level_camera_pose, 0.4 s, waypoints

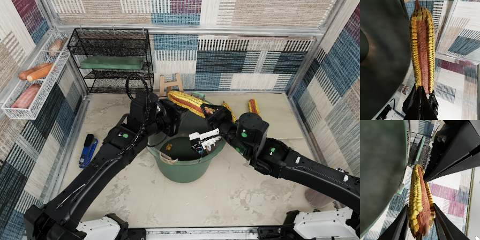R 90 538 459, -57 11 81, -28 -96 -6, 47. L 21 539 462, 69 32 65, 11 -93 35, 0. Camera 885, 1 79 62, 100 -1 0
R523634365443511581472404494047 L505635366569532565511407535000

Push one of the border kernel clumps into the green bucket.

R523634365443511581472404494003 L505635368564529571502407536000
